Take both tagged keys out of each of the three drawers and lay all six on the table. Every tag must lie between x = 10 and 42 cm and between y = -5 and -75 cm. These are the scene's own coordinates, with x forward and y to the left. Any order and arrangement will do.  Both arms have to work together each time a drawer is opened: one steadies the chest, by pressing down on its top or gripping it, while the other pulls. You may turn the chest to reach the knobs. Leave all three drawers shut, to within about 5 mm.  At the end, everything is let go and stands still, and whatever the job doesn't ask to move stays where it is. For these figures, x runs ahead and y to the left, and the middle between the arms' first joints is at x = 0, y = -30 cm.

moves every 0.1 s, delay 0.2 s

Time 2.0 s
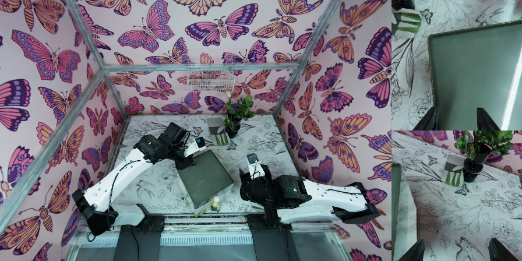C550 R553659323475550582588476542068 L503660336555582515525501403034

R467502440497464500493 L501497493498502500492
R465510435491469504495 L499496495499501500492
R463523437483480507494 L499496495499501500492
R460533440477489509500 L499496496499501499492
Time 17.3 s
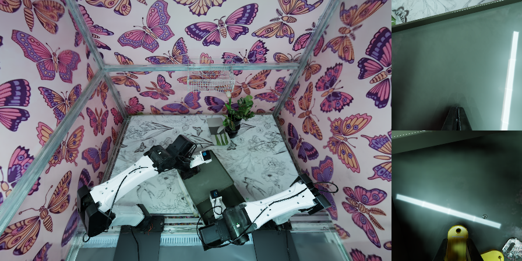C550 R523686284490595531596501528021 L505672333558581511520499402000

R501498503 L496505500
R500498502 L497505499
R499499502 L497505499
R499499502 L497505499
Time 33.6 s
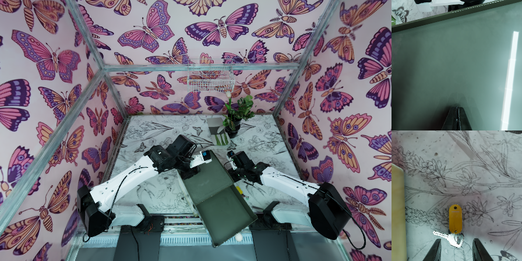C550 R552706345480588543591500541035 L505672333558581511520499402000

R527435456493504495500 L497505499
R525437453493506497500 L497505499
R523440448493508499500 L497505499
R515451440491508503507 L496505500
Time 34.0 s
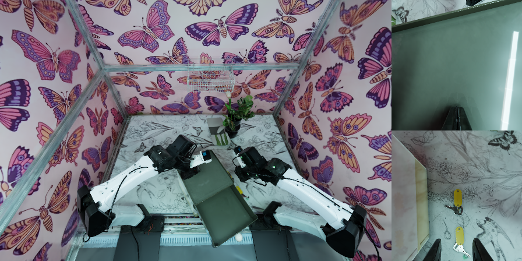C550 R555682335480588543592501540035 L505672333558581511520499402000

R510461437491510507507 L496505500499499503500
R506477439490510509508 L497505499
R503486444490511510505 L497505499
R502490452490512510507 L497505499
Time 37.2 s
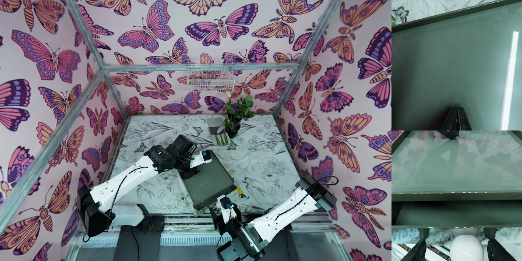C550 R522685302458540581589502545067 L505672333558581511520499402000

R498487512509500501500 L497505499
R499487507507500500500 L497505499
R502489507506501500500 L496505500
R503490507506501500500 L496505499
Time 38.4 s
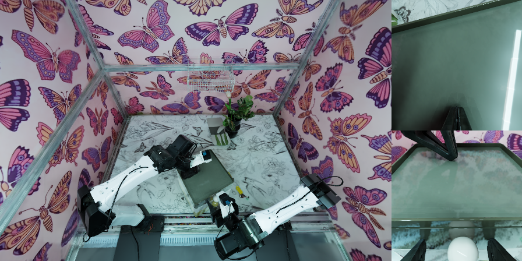C550 R521682305457532584589499546067 L505672333557581513521501402000

L497505497498500502500
L497505496498500502500
L497505496498500502500
L497505496497500502500
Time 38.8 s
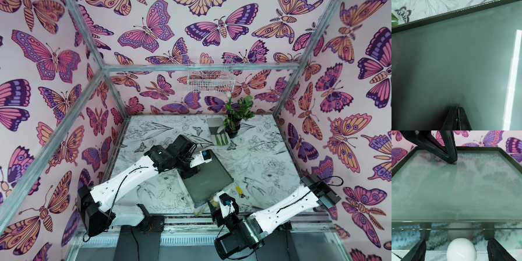C550 R521681306457531585589498546067 L505672333557581513521501402000

L497505496497500502500
R509506493496502500500 L497505496497500502500
R518510485493503499500 L497505496498500502500
R515523475490501498500 L497505496498500502500
R510536466487498497500 L497505496498500502500
R503547475489497498495 L497505496498500502500
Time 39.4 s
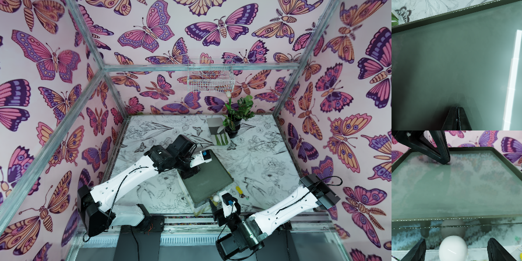C550 R524682304458531585590501544067 L505672333557581513521501402000

R497554483490497497495 L497505496498500502500
R495548498497498498494 L497505496498500502500
R490537505502498499500 L497504497498500502500
R490525506501498499492 L497505497497500502500
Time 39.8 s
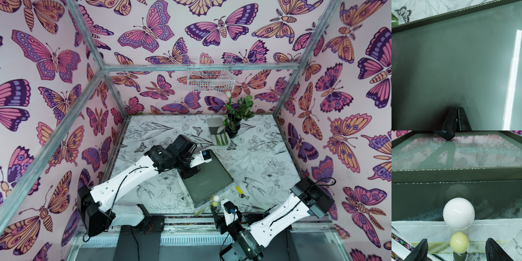C550 R524694302457531585589502545061 L505672333557581513521501402000

R490517502499497497492 L497505496497500502500
R490512497497497497492 L497505496498500502500
R492510497496496497492 L497505496498500502500
R495509495495497497492 L497505496498500502500
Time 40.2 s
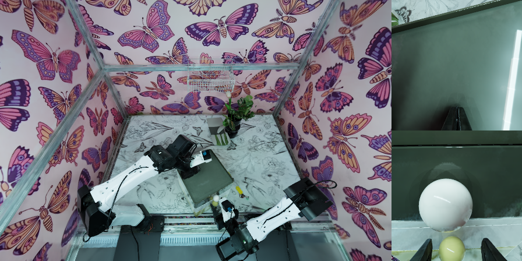C550 R523697306458527587590500544052 L505672333557581513521501402000

R497509494495497497492 L497505496498500502500
R497509492495497496492 L497505496498500502500
R497509492495497496492 L497505496498500502500
R497509492495497496492 L497505496497500502500
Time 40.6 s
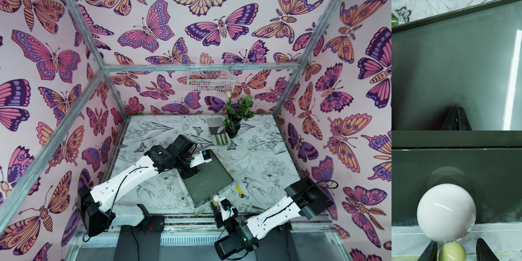C550 R523697307458527587590500544039 L505672334557581513521501402000

R497509492495497496492 L496505496497500502500
R498510493495497496492 L496505496497500502500
R498509493495497495492 L496505496498500502500
R499509494496497495492 L496505496498500502500
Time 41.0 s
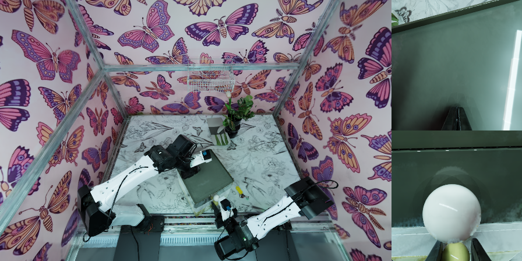C550 R523697307458527586590501544029 L506672334557581513521501402000

R499509495496497495495 L496505496498500502500
R500509495496498495495 L496505496498500502500
R500508495496498496506 L496505496498500502500
R500508496497498496500 L496505496498500502500
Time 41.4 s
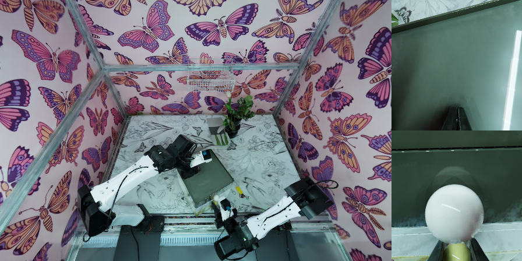C550 R522697306458527586590501544029 L506672334557581513521501402000

R500508496497498497500 L496505496498500502500
R500508496497498497500 L496505496498500502500
R500508496497498497500 L496505496498500502500
R500507497497498498500 L496505496498500502500
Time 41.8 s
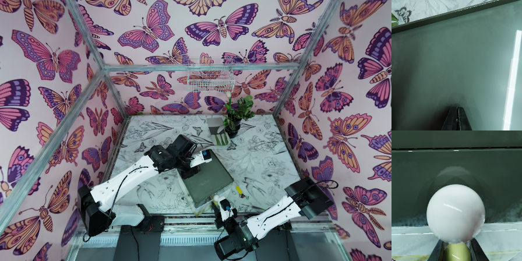C550 R523697306458528586590500544029 L506672334557581513521501402000

R500507497497498498500 L496505496498500502500
R500507497497499498500 L496505496498500502500
R500507497497499499500 L496505496498500502500
R500507497497499499500 L496505496498500502500
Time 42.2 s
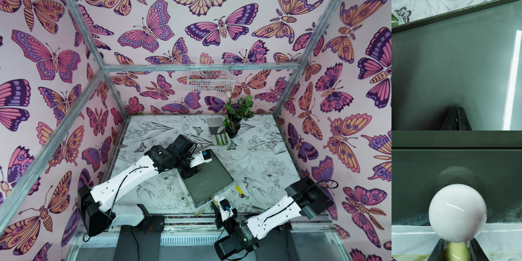C550 R523697306457528586589499545029 L506672334557581513521501402000

R500507497497499499500 L496505496498500502500
R499507497497499499500 L496505496498500502500
R508510493492500495500 L496505495498500502500
R516513489488502491500 L496505496498500502500
R521514482483502488500 L496505496498500502500
R524515478479504487500 L496505496498500502500
R528516471474505485500 L496504496498500502500
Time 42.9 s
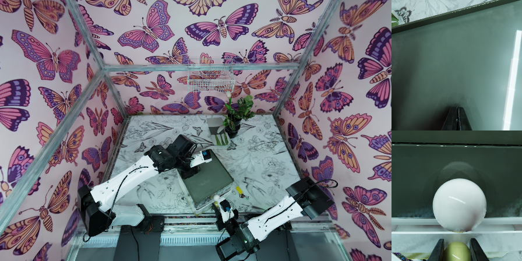C550 R525697302458537583588496547029 L506672334557581513521501402000

R530516465471506484500 L496505496498500502500
R532515460468506484500 L496505496498500502500
R532514457467506484500 L496505496498500503500
R531513455466507485500 L496505496498500503500
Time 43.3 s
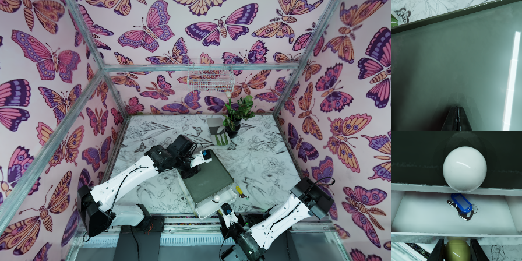C550 R530698291465561571587493549029 L506672333558581512521500402000

R530511455467507485500 L495505496498500503500
R527509457469507487500 L495505497498499503500
R525507458471507489500 L495505497498499503500
R519505465478506493500 L495505496498499503500
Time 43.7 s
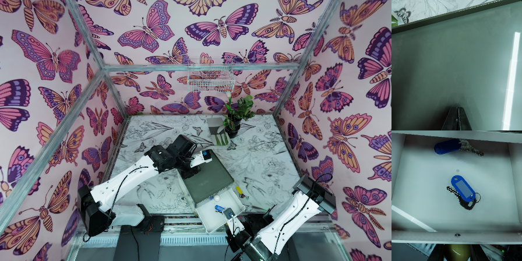C550 R538699278476583550587495550029 L506672333558581512521500402000

R513503471485505496500 L495505497498499503500
R506503482491505499500 L495505497498499503500
R502502491495505501500 L495505497498499503500
R498502497498505502515 L495505497498499503500
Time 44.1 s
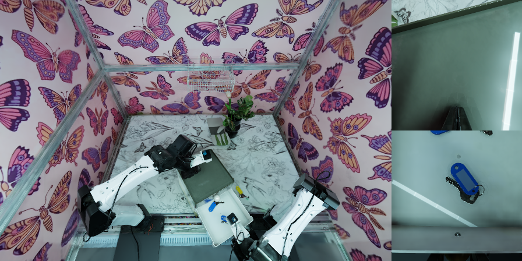C550 R542699270482591538586496550029 L506672333558581512520500402000

R498502497498505502515 L495505497498499503500
R496500499499505504510 L495505497498499503500
R490496505502505508500 L495505497498499503500
R489495507503504508500 L495505497498499503500
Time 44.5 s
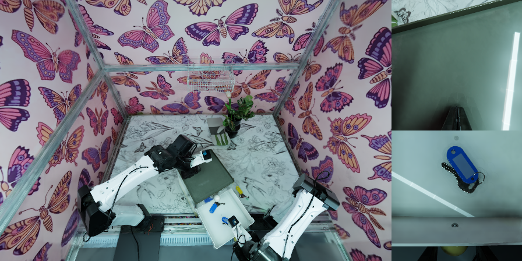C550 R545701267488594533587494549043 L506672333558581512520500402000

R490495508504503508500 L495505497498499503500
R491495508504502507500 L495505497498499503500
R492496507504501506500 L495505497498499503500
R495496505503500504500 L495505497498499503500
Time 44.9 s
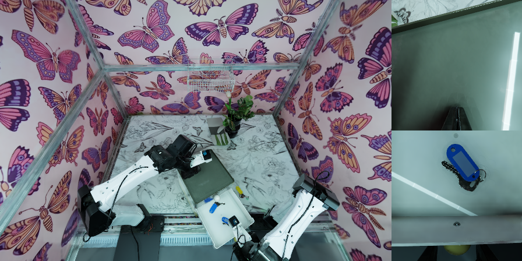C550 R543701267486593534588497547043 L506672333558581512520500402000

R497497504 L495505497498499503500
R499498502 L495505497498499503500
L495505498498499503500
L495505498498499503500
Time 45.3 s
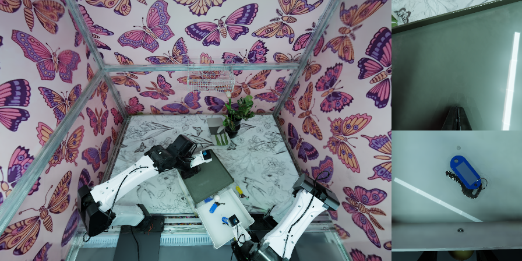C550 R542700268482591536589499546043 L506672333558581512520500402000

L495505497498499503500
L495505497498499503500
R505483504501497496500 L495505497498499503500
R508465507503494493500 L495505497498499503500
R504456505500484491500 L495505497498499503500
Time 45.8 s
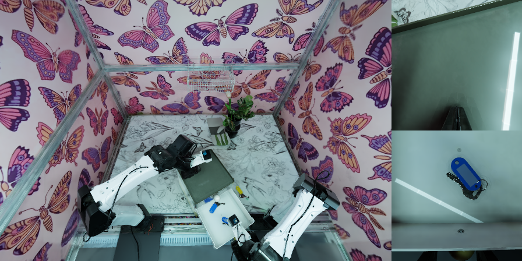C550 R542699268482591537588499547043 L506672333558581512520500402000

R501457504497475490500 L495505497498499503500
R500471507495464487500 L495505497498499503500
R499482508493456485500 L495505497498499503500
R497492507492452485500 L495505497498499503500
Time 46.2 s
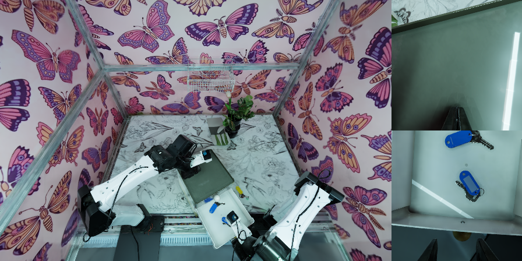C550 R540685271479593529577497564043 L506672333558581512520500402000

R494496504491451486500 L495505497498499503500
R486504505489450490500 L495505497498499503500
R480511508488451492500 L495505497498499503500
R476527515489458495500 L495505497498499503500
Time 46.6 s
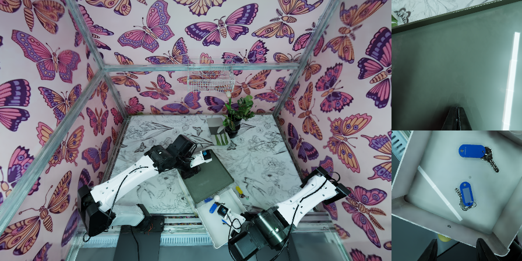C550 R539684277483597518551493586043 L506672333558581512520500402000

R474541519491465497500 L495505497498499503500
R484546511493477497500 L495505497498499503500
R491543502494487497500 L495505497498499503500
R492526492494492500500 L495505497498499503500
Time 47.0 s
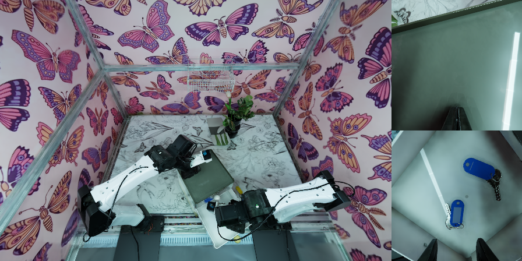C550 R536694288490599508527495596043 L506672333558581512520500402000

R490512491495495503500 L495505497498499503500
R488504491495497504500 L495505497498499503500
R490503491495497503500 L495505497498499503500
R493503492495498502500 L495505497498499503500
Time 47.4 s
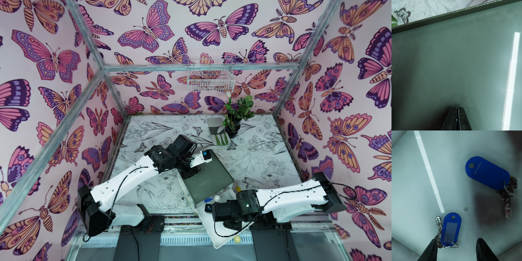C550 R536700288490599507522495597043 L506672333558581512520500402000

R495503492495498501500 L495505497498499503500
R496503493496498500500 L495505497498499503500
R497502495497499500500 L495505497498499503500
R498501497 L495505498498499503500
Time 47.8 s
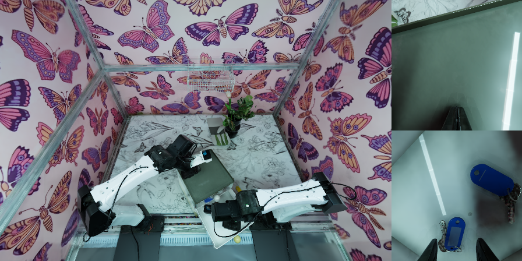C550 R535701287489599504521498598043 L506672333558581512520500402000

L495505497498499503500
L495505497498499503500
L495505497498499503500
L495505497498499503500
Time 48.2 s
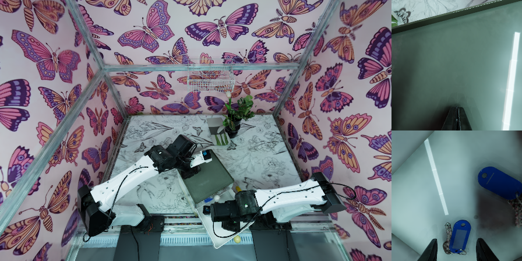C550 R534701286489599502520500598043 L506672333558581512520500402000

R501505499500500497500 L495505497498499503500
R500511498499500495500 L495505497498499503500
R503515498499500495500 L495505497498499503500
R506516499499500497500 L495505497498499503500
R505510500 L495505497498499503500
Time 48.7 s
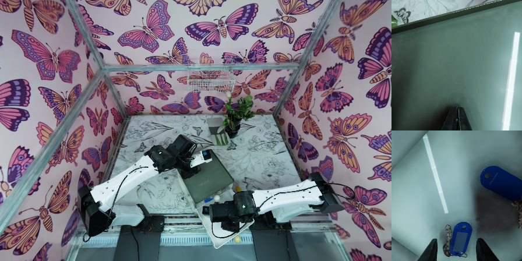C550 R534704286493600502520500598043 L506672333558581512520500402000

R502504500 L495505497498499503500
R501502500500500500495 L495505497498499503500
R501502500500500500495 L495505498498499503500
R500502500500500500492 L495505498498499503500
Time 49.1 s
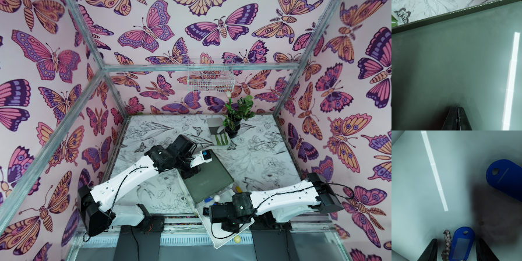C550 R535705286494600502520500598042 L506672333558581512520500402000

R500502500500500500492 L495505497498499503500
R501502500500500500492 L495505497498499503500
R501502500500500499492 L495505497498499503500
R501502500500500499492 L495505497498499503500
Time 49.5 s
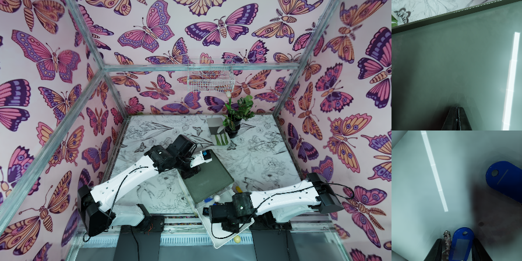C550 R535705286493600502520500598031 L506672333558581512520500402000

R502502500500500499492 L495504497498499503500
R502502500500500499492 L495505497498499503500
R502502500500500499492 L495505498498499503500
R503498500500500498492 L495505497498499503500
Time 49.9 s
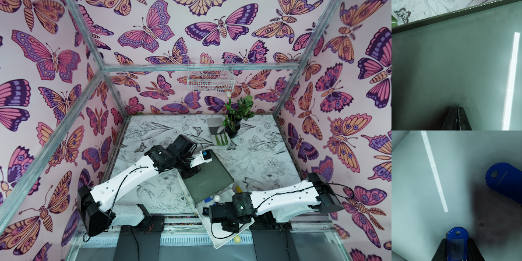C550 R535705286493600502520500598021 L506672333558581512520500402000

R504495500500500498495 L495505497498499503500
R502491500500500498495 L495505497498499503500
R499488500500500499506 L495505498498499503500
R499488500 L495505497498499503500
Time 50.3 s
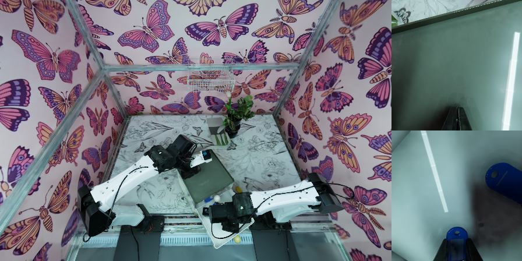C550 R535705286493600502520500598020 L506672333558581512520500402000

R497488500 L495505497498499503500
R498490500 L495505497498499503500
R498490500 L495505497498499503500
R497491500 L495505497498499503500
